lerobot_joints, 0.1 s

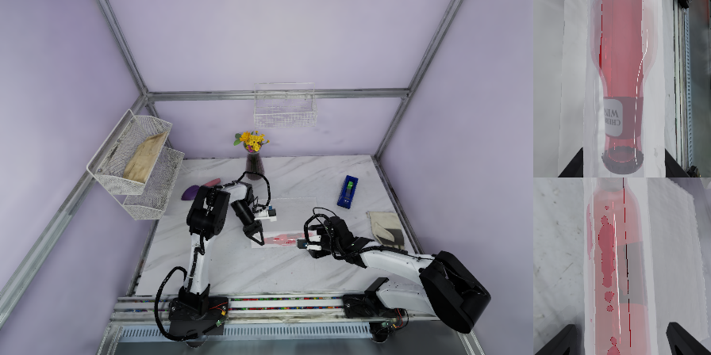R joints 35 70 22 2 -9 -61, 234 -106 48, 47 52 -71, 84 0 55, 75. L joints -21 130 86 -80 44 68, 240 85 34, -61 -51 -60, -69 -1 72, 52. Camera -146 61 888, 65 0 -76, -2 -100 -1
{"right_j1.pos": 34.8, "right_j2.pos": 69.8, "right_j3.pos": 21.9, "right_j4.pos": 1.8, "right_j5.pos": -9.2, "right_j6.pos": -60.6, "right_grip.pos": 80, "left_j1.pos": -20.8, "left_j2.pos": 129.8, "left_j3.pos": 86.4, "left_j4.pos": -79.9, "left_j5.pos": 43.9, "left_j6.pos": 68.1, "left_grip.pos": 56}

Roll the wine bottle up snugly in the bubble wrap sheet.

{"right_j1.pos": 34.2, "right_j2.pos": 71.7, "right_j3.pos": 21.4, "right_j4.pos": 3.8, "right_j5.pos": -10.2, "right_j6.pos": -62.0, "right_grip.pos": 73, "left_j1.pos": -20.7, "left_j2.pos": 129.5, "left_j3.pos": 86.0, "left_j4.pos": -78.8, "left_j5.pos": 44.7, "left_j6.pos": 68.0, "left_grip.pos": 44}
